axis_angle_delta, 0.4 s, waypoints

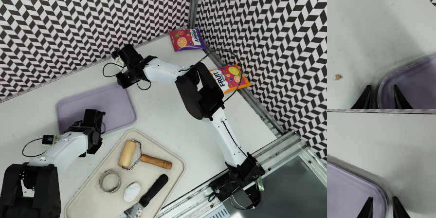R 570 -113 33, 53 32 -79, 27 -94 -20, 27. L 413 187 19, 50 57 -65, 85 -48 23, 32. Camera -3 -5 804, 42 -23 -88, -48 -87 -1

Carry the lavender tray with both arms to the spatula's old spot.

right position: -0.3 -0.1 -1.6; rotation: -0.14 0.97 -0.22 1.7; gripper: 2.9
left position: -0.3 0.2 -0.6; rotation: 0.23 0.97 0.03 1.3; gripper: 3.2
